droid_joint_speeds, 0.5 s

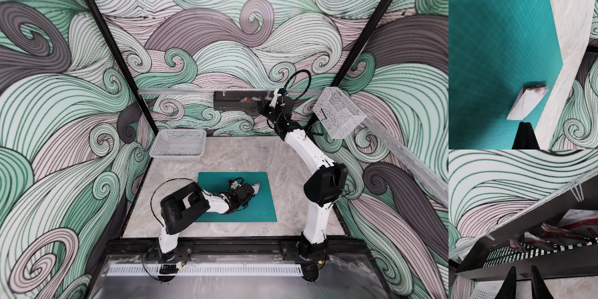R joints 15 119 117 -4 -2 37, 609 -135 393, 95 30 -10, 18 -78 -59, 16. L joints -59 113 53 19 -11 -99, 272 -91 37, 54 -55 -64, 44 -45 77, 0. Camera -58 59 800, 65 0 -76, 0 -100 0

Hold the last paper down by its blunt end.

[-0.14, -0.41, -0.43, -0.33, -0.43, -0.10, 0.82, 0.00, 0.00, 0.00, 0.00, 0.00, 0.00, 1.00]
